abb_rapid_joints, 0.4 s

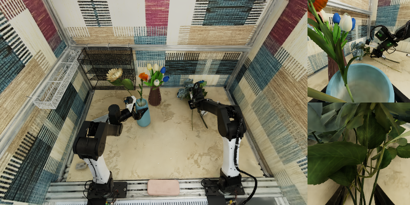R joints 10 126 86 -10 16 -11, 553 -257 37, 64 -17 -75, 13 -94 33, 44. L joints -7 104 42 63 48 -1, 422 126 189, 57 -82 0, -82 -57 2, 77. Camera -115 65 884, 62 -1 -78, -2 -100 0
T_ROB_R: MoveAbsJ [10.3,125.5,86.3,-10.4,16.3,-10.6], vmax, fine, tool0;
T_ROB_R: g_MoveTo 44.2;
T_ROB_L: MoveAbsJ [-7.1,103.9,42.2,62.8,48.4,-0.6], vmax, fine, tool0;
T_ROB_L: g_MoveTo 77.0;

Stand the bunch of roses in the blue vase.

T_ROB_R: MoveAbsJ [10.3,125.6,86.4,-10.4,16.2,-10.6], vmax, fine, tool0;
T_ROB_R: g_MoveTo 0.0;
T_ROB_L: g_MoveTo 35.0;
